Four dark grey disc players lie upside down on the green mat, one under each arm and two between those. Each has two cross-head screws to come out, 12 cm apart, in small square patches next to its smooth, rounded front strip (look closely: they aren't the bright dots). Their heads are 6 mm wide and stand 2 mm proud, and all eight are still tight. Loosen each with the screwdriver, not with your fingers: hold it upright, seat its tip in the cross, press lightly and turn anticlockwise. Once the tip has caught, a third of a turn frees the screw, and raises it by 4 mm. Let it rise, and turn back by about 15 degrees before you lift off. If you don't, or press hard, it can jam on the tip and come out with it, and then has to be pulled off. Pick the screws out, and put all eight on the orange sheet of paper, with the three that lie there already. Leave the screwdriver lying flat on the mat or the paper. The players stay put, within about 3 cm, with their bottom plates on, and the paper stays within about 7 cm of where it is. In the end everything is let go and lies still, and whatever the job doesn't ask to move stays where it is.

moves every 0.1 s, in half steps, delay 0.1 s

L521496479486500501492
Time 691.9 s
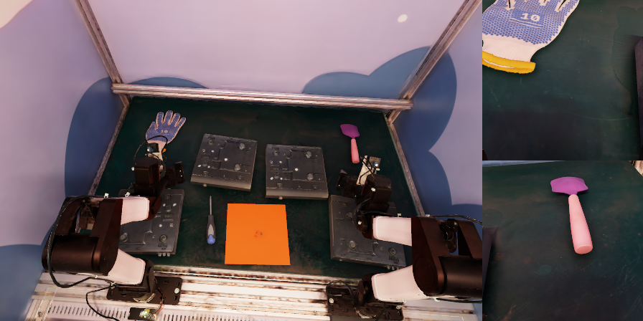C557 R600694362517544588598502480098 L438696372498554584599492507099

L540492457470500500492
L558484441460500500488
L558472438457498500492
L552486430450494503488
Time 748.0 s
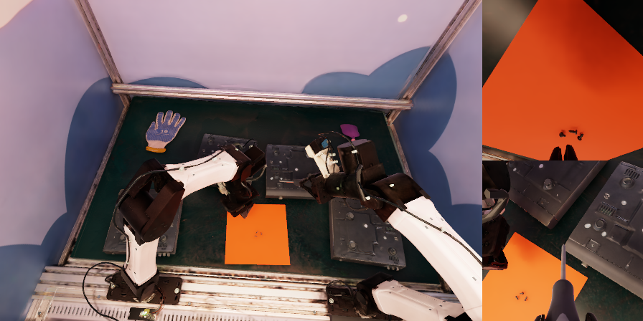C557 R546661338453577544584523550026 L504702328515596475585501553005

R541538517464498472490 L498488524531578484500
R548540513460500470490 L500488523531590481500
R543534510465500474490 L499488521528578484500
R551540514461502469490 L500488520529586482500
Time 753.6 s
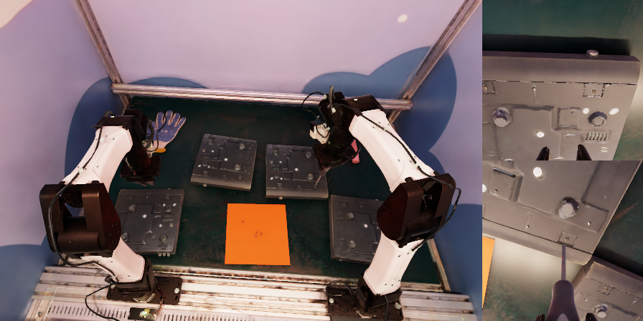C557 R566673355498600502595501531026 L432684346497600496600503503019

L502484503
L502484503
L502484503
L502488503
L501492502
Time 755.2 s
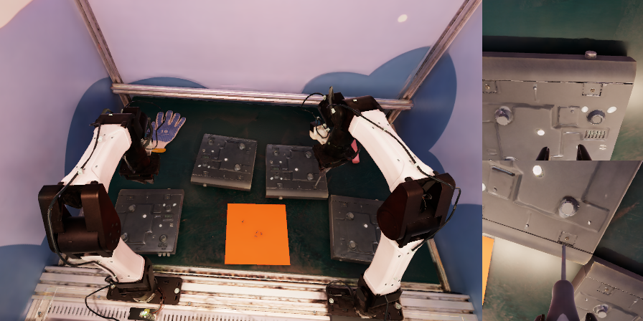C557 R566674354498600501595501531026 L432682347497600497600503503019

R503508508
R503502508
R503498508
R504498505
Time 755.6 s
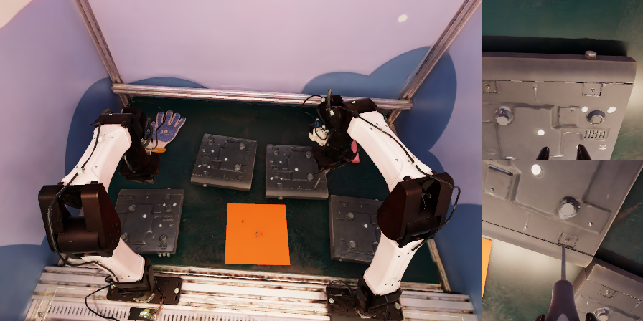C557 R566676355498600501595501531026 L432682347497600497600503503019

R504498505
R504498505
R502498503
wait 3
R504498502
R507498502
R507498502
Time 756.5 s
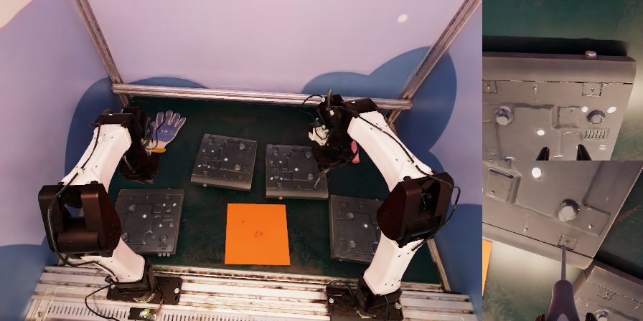C557 R566676355498600502595501532026 L432682347497600497600503503019

R506498501
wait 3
R501502502
R501506502497500500490
R500510500
R500514500
R500518500494500499490
R500522500493500498490
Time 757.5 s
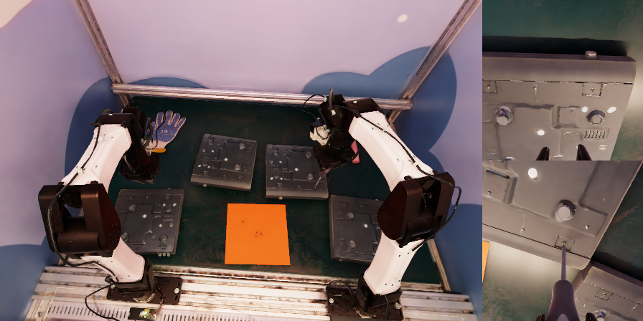C557 R567676355498600502595501532026 L432682347497600497600503503019

R500522500492500499490
R500526500490500497490
R498530501490500497490
R500532500488500497490
R500528500490500497490
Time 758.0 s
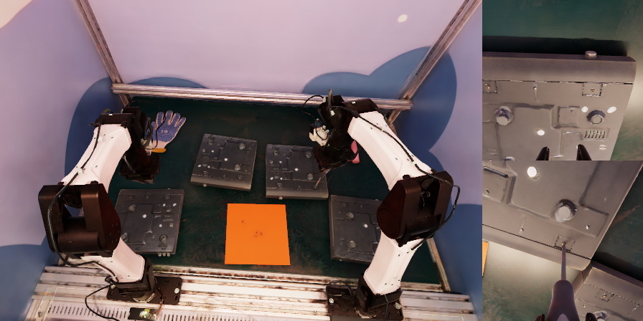C557 R567677355498600501595501532026 L432682347497600497600503503019

R500500500500500500490
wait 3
R500502497500516500490
R501502494500532500490
R501502494500548500490
R501504494498556501490
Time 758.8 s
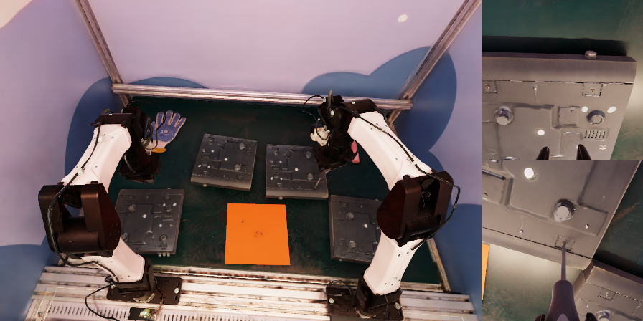C557 R567677355498600501597501523026 L432682347497600497600503503019

R502504496498560501490
R502506496498562501490
R502506496497564500490
R500508497497564500490
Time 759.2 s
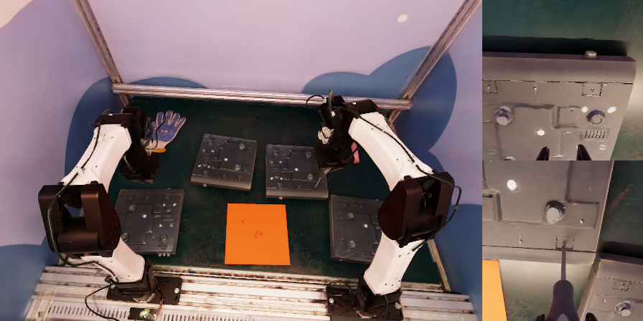C557 R567677355499600502600501496026 L432682347497600497600503503019

R499512496497544500490
R501516494497524500490
R501518494497502500490
R499518496494488499490
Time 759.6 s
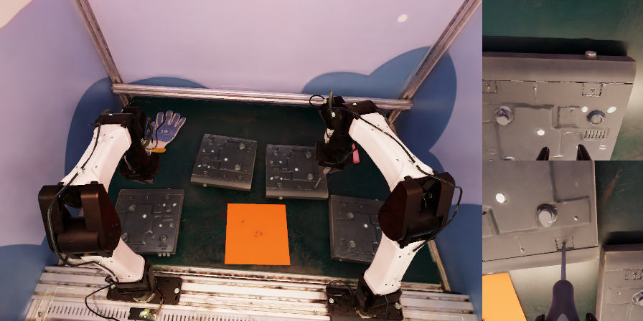C557 R567677355499600503598502482026 L432682347497600497600503503019

R499518496494480499490
R499518496494474499490
R499518496494470499490
R499518496494468499490
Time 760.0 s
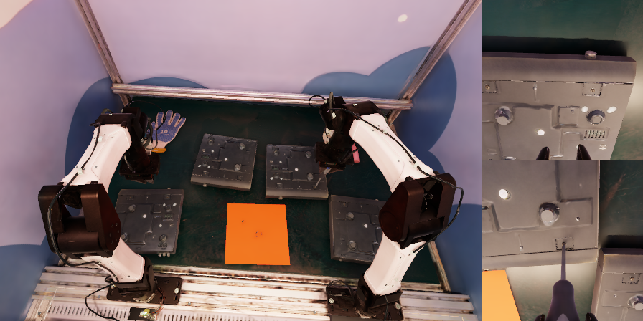C557 R567677355498600503600502492026 L432682347497600497600503503019

R499518496494466499490
R499520496494466499490
R499518496494464499490
R499518496494460499490
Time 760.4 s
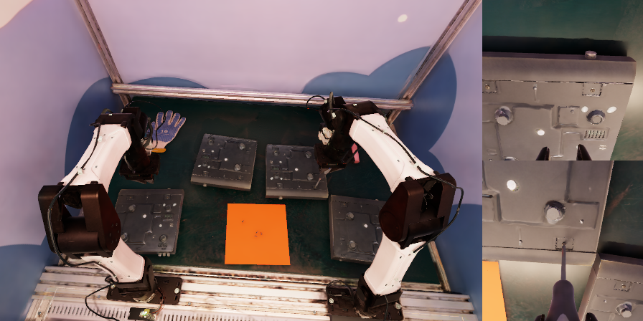C557 R567677355498600503600502507026 L432682347497600497600503503019

R499518496494470499490
R499518496494480499490
R499516496494490499490
R499516496494494499490
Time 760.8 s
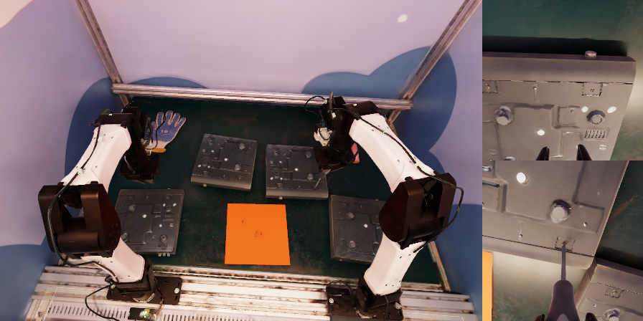C557 R567677355498600503598502519026 L432682347497600497600503503019

R500500500500500500490
hold
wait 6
R500500500500484500490
R500498500500468500490
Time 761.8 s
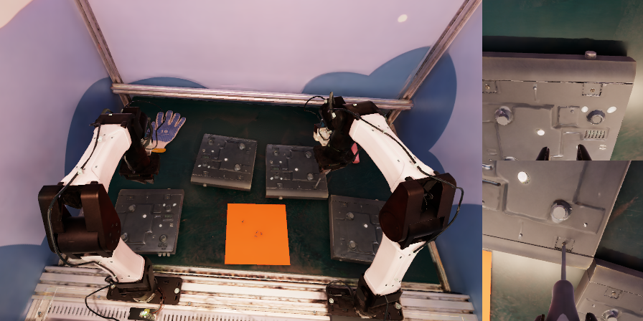C557 R567677355498600503598502520026 L432682347497600497600503503019

R500498500502430499490
R500498500502398499490
R499498498502374499490
R499498498502362496490
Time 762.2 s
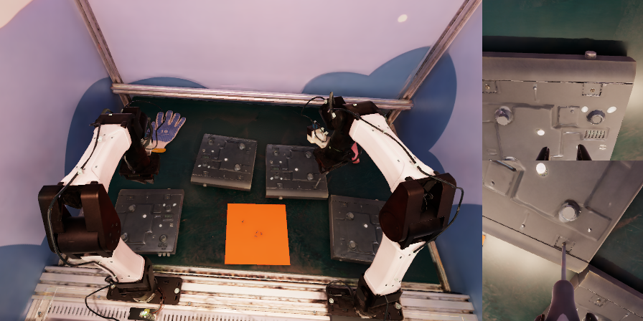C557 R567677355497600502583501555026 L432682347497600497600503503019

R500498500503378498490
R500500500503398498490
R498498501503416498490
R500496500503426498490
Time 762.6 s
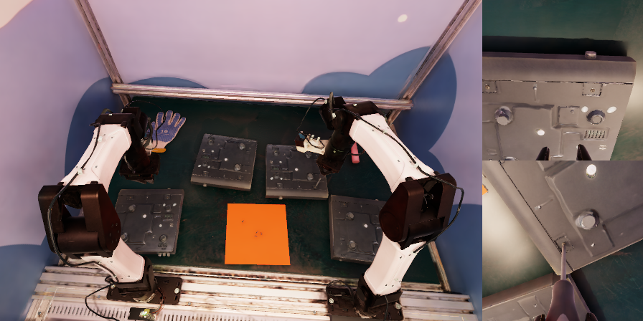C557 R567677355497600501545500589026 L432682347497600497600503503019

R500498503503430498490
R501496502503432498490
R500494500503434498490
R500494500503434498490
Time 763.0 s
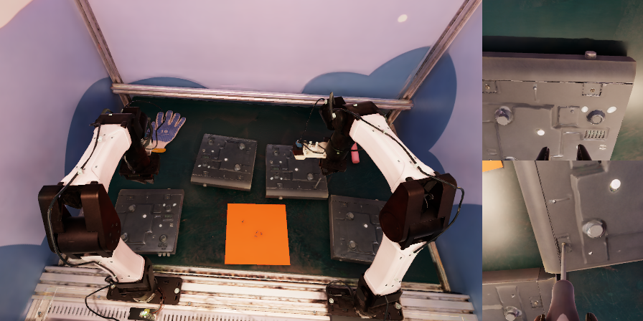C557 R567677355497600501519500598026 L432682347497600497600503503019

R501494502503434498490
R501494502503434498490
R501494502503404498490
R501494502504376495490
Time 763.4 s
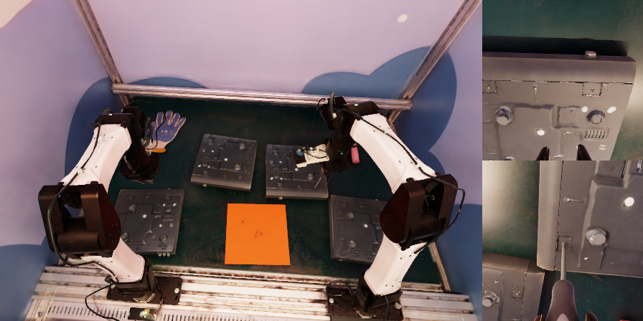C557 R567676355497600501484499599026 L432682347497600497600503503019

R501496502502398496490
R501496502502432496490
R500498503502464499490
R500500503502480499490
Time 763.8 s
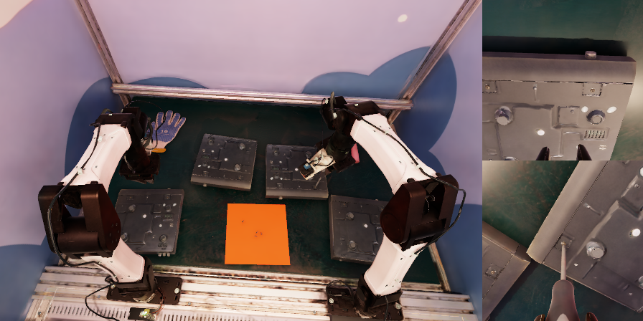C557 R567676355497600500448498585026 L432682347497600497600503503019

R500500500500500500490
R500500500500500500490
hold
hold
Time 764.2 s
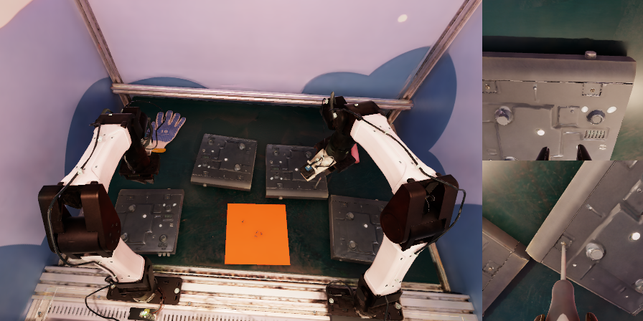C557 R567676355497600500446498584026 L432682347497600497600503503019

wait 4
R501512494494500499490
R501524489490500497490
R503524490490506497490
R503524490490512497490
R503524490490518497490
R503524490490522497490
R503524490490524497490
R503524490490524497490
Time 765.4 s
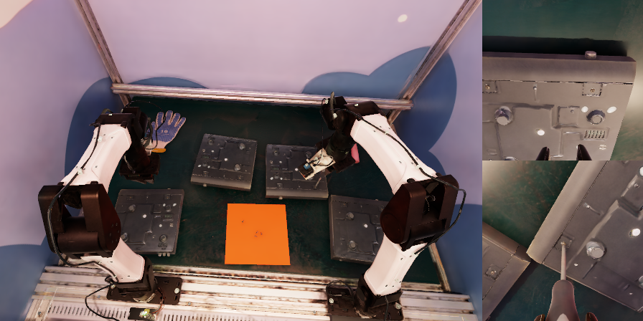C557 R567676355497600500453498588026 L432682347497600497600503503019

R503524490490524497490
R503524490490524497490
R503524490490524497490
R503524490490526497490
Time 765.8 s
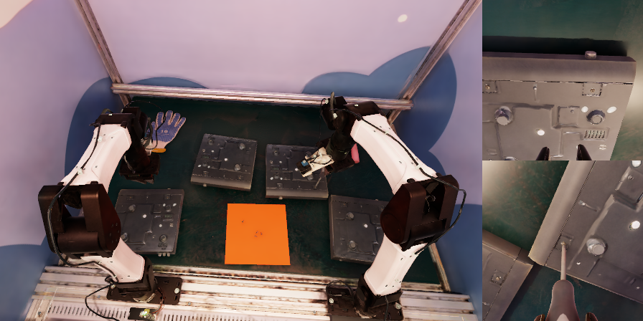C557 R567676355497600501463498593026 L432682347497600497600503503019

R503524490490512497490
R503524490490498497490
R502508496494494499490
R500492500500494500490
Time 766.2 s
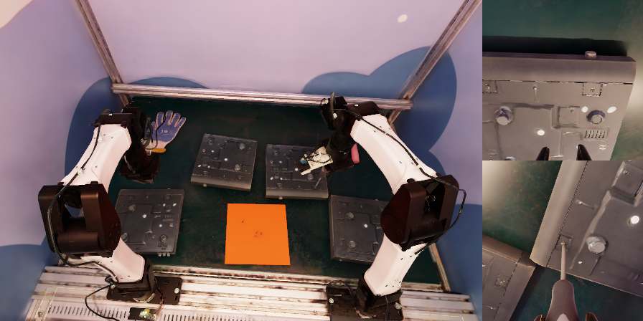C557 R567676355497600501467498595026 L432682347497600497600503503019

R500476500
R502462499
R505460496500512500490
R510470490497528500490
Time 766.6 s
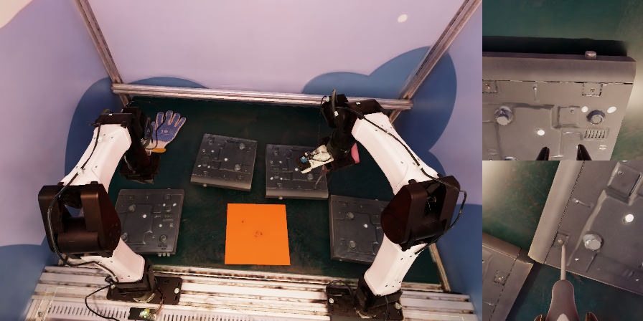C557 R567673356497600503467496594026 L432682347497600497600503503019

R527484469492540499490
R541486458493548498490
R559488442494548499490
R564488433497544500490
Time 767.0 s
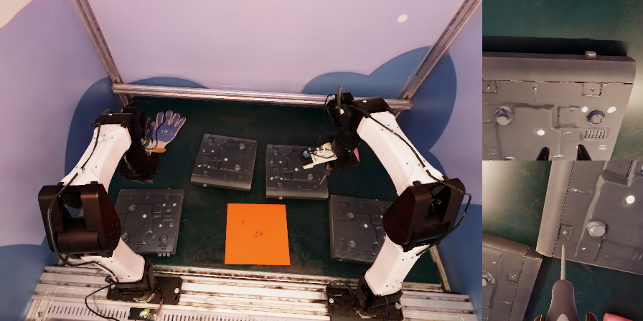C557 R572672352497600501487499599026 L432682347497600497600503503019

R560486441499536498490
R541488461502524499490
R519492483502556499490
R507498492500590500490
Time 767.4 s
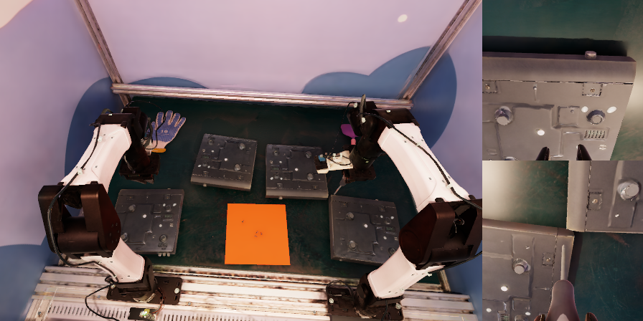C557 R580671344497600501506499600026 L432682347497600497600503503019

R503498498498622501490
R503498498498640501490
R503496498498648501490
R503496498498652501490
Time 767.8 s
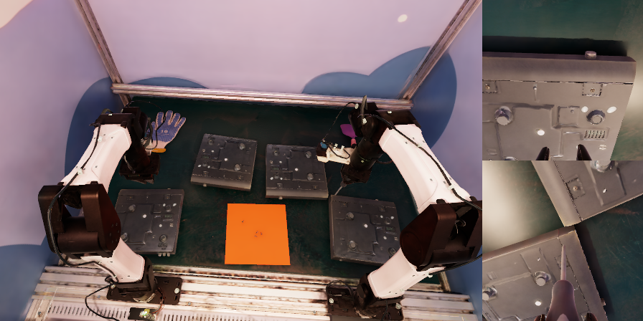C557 R580671344497600502561500579026 L432682347497600497600503503019

R503496498498654501490
R503496498498656501490
R503496498498656501490
R502496496500656503490
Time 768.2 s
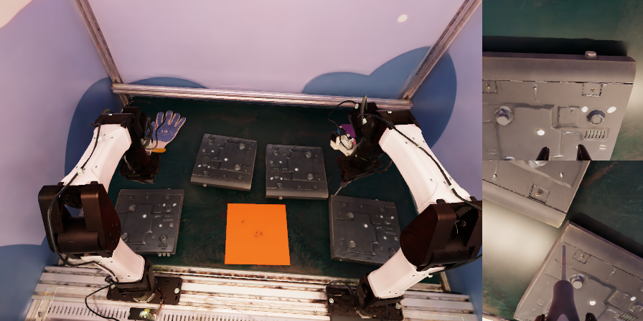C557 R580671344498600503598502518026 L432682347497600497600503503019

R502496496500656503490
R500496497500656503490
R502494499500656503490
R502494499500656503490
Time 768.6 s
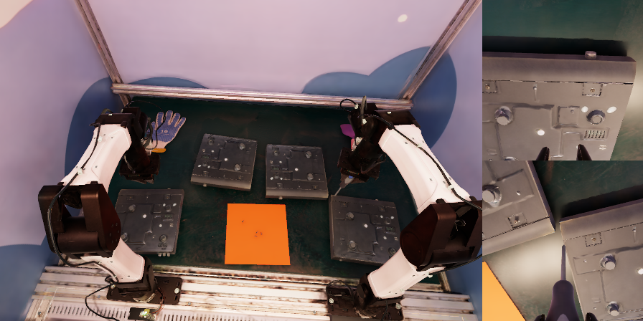C557 R580671343499600503585502447026 L432682347497600497600503503019

R513496490501622502490
R523498485501588502490
R530498480501558502490
R525494483503538500490
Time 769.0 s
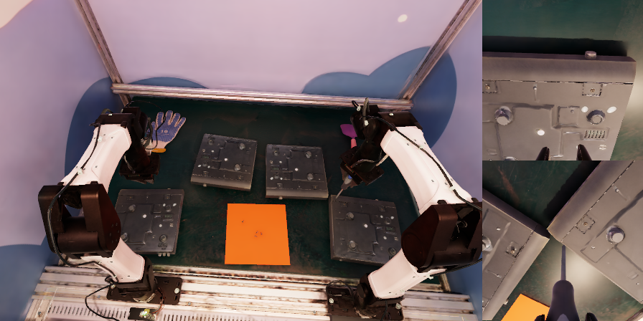C557 R583672341500600501547501412026 L432682347497600497600503503019

R517492489504524499490
R512498493503520500490
R515502496503522500490
R517504499502524499490
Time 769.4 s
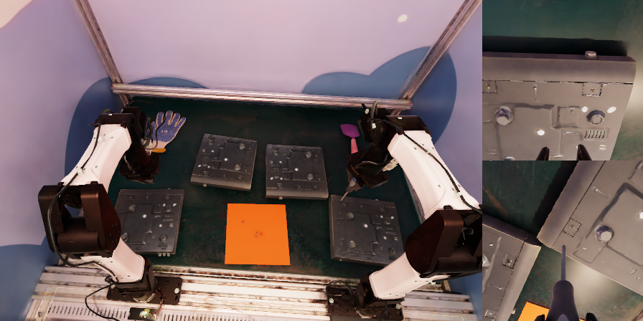C557 R585673339500600501536501407026 L432682347497600497600503503019

R516502501503524500490
R513500500504520499490
R508498501503514498490
R504496499503508498490
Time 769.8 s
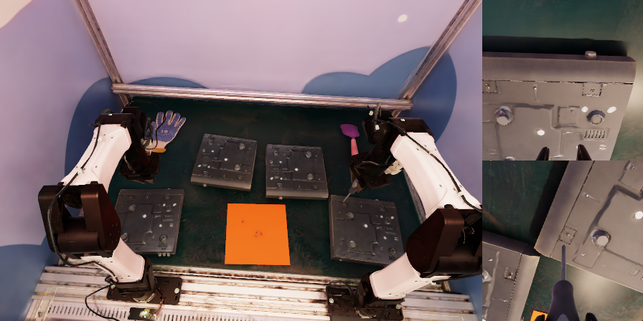C557 R587674339500600501527501404026 L432682347497600497600503503019

R504492502
R503492500
R503492500
R503492500
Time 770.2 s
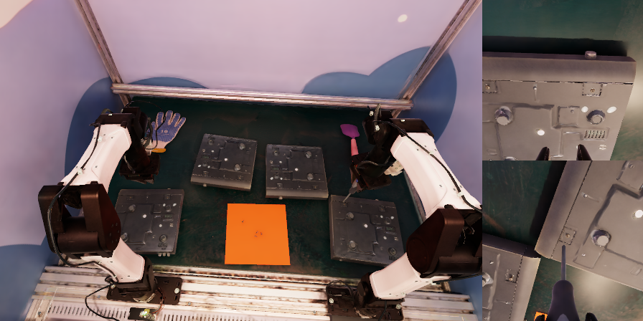C557 R587674339500600502525501403026 L432682347497600497600503503019

R503494500
R503494500
R503496500
hold
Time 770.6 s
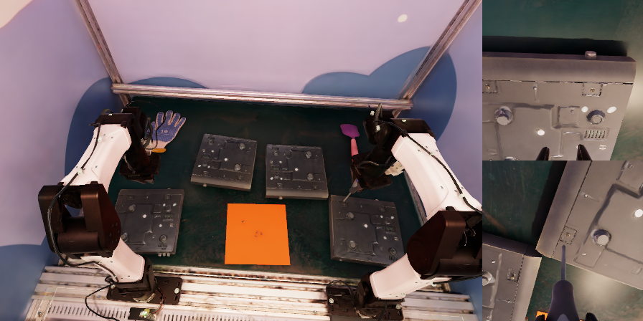C557 R587673339501600503525502403026 L432682347497600497600503503019

hold
hold
hold
hold
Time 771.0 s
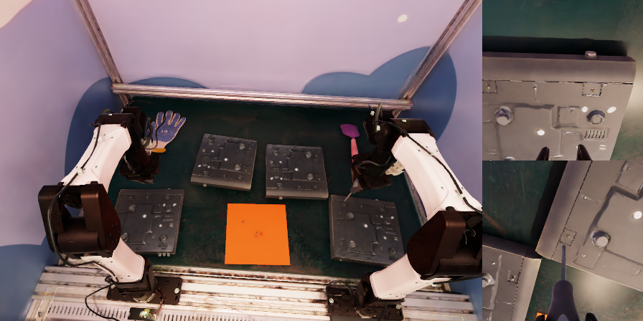C557 R588673339501600503525502403026 L432682347497600497600503503019

R502504499
R505508496
R506514495
R510518493
R509516495
R506512498
R503508500
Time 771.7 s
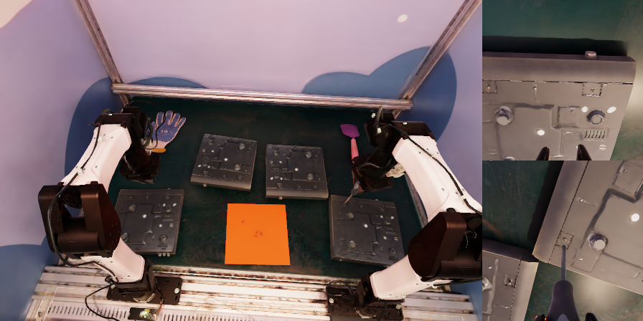C557 R589675339502600503523502403026 L432682347497600497600503503019

R502508499
R502508499
R503508498
R503508498
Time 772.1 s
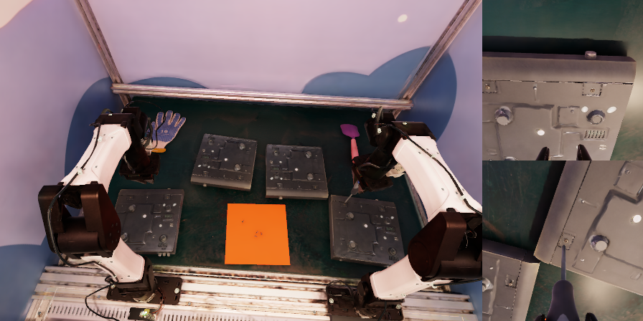C557 R589675339502600503524502403026 L432682347497600497600503503019

R502504499
hold
hold
hold
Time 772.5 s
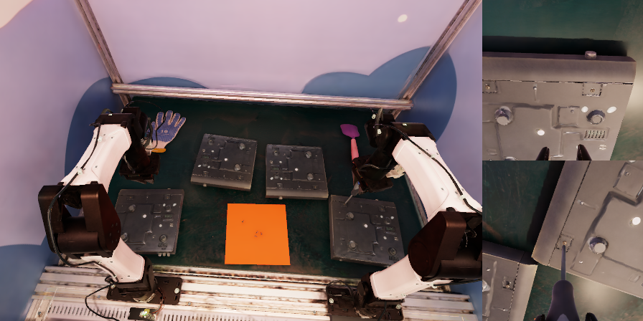C557 R589676339502600503525502403026 L432682347497600497600503503019

R500504500498500501490
R500508500
R500512500494500502490
R500516500494500502490
R498518501491500502490
R498522501490500503490
R498526501488500501490
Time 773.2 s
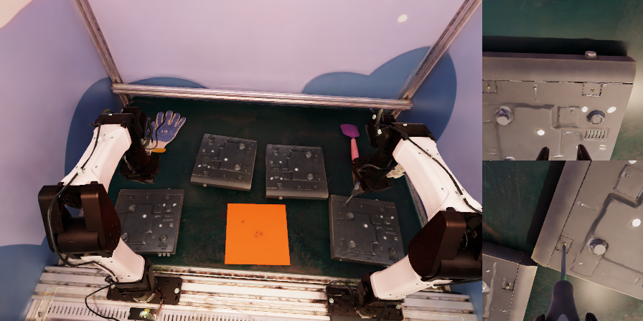C557 R589676339502600502525502403026 L432682347497600497600503503019

R498526501487500503490
R498526501487500503490
R500500500500500500490
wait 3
R498502497500514500490
R496504495500528503490
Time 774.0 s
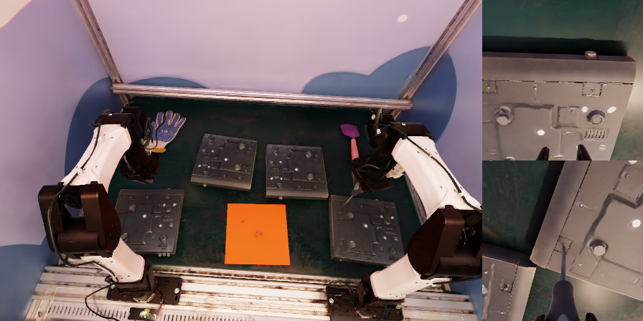C557 R589677339502600501525501403026 L432682347497600497600503503019

R498508494500540503490
R498512497498546501490
R498510497497550502490
R498512497497552502490
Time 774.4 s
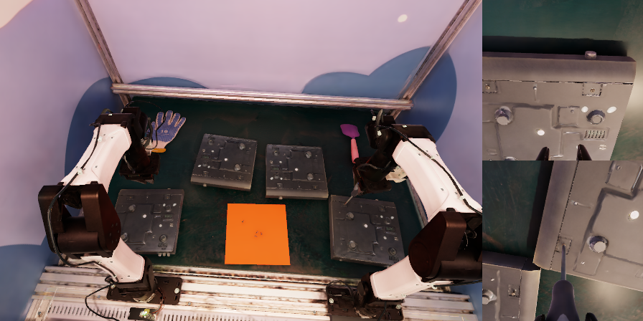C557 R589677338502600503507502400026 L432682347497600497600503503019

R498512497497554502490
R498512497497554502490
R498512497497554502490
R498512497495554504490
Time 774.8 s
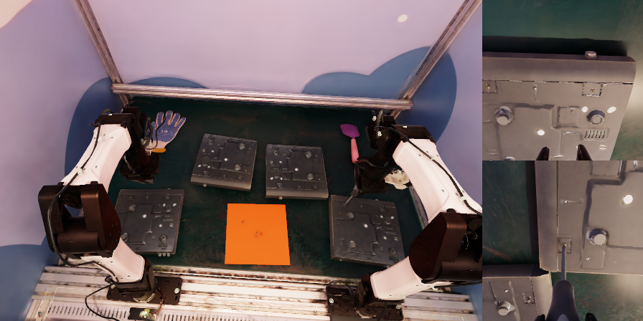C557 R589677338502600503487503401026 L432682347497600497600503503019

R498514497494538502490
R496516495494520502490
R496518495494500502490
R496518495494488502490
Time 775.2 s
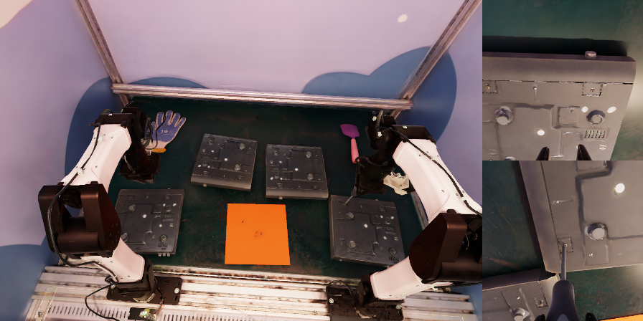C557 R589677338502600503472503404026 L432682347497600497600503503019

R496518495491478502490
R498520497491472502490
R496520495491470502490
R498520497491468502490
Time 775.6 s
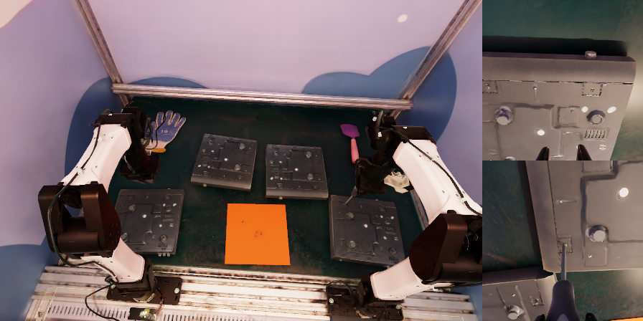C557 R589677338502600503482504402026 L432682347497600497600503503019

R498522497491468502490
R498522497491466502490
R496520495491464502490
R498520497491460502490
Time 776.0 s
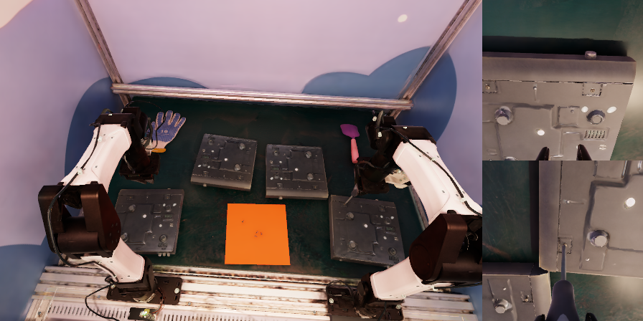C557 R589677338502600504498504400026 L432682347497600497600503503019

R498520497491470502490
R496520495491482502490
R498520497491490502490
R496520495491496502490
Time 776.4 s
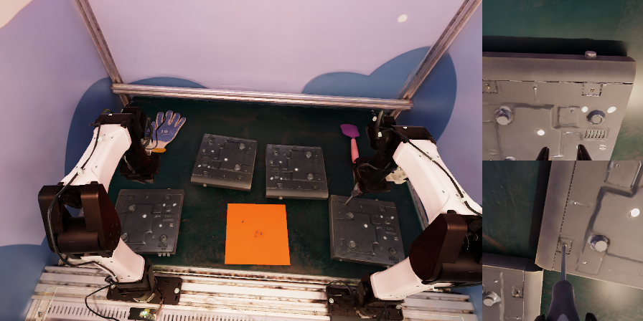C557 R589677338502600504510504401026 L432682347497600497600503503019

R500500500500500500490
hold
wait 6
R498500494500516503490
R494500489501534504490
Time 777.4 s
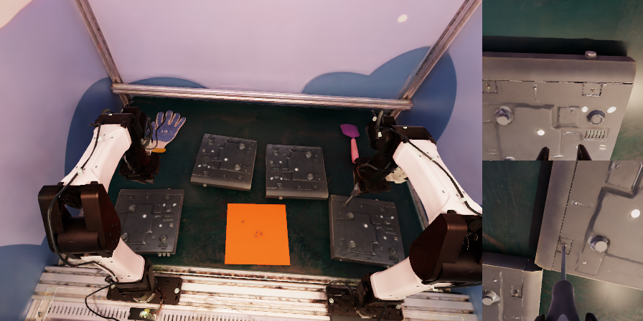C557 R589677338502600504509504401026 L432682347497600497600503503019

R494502489501548504490
R495502491499556506490
R495502494496560505490
R495502494496562505490
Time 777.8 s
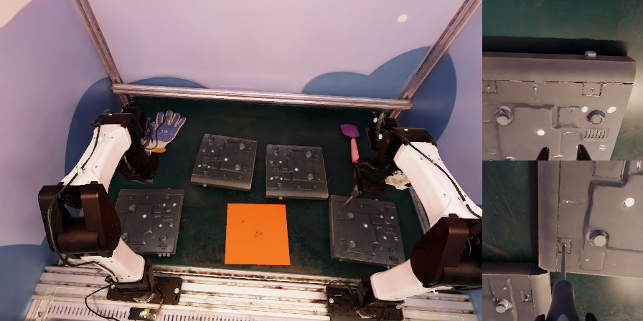C557 R589677338502600505486505401026 L432682347497600497600503503019

R495504494496542505490
R495508491495522504490
R494510492495500504490
R494510492494486502490
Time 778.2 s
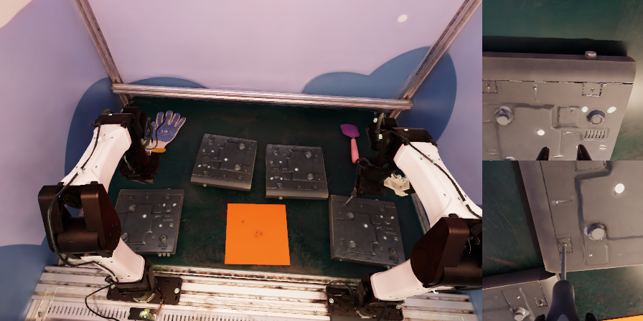C557 R589677338502600505472505404026 L432682347497600497600503503019

R494510492494478502490
R494512492494470502490
R495512494494468502490
R495512494494466502490
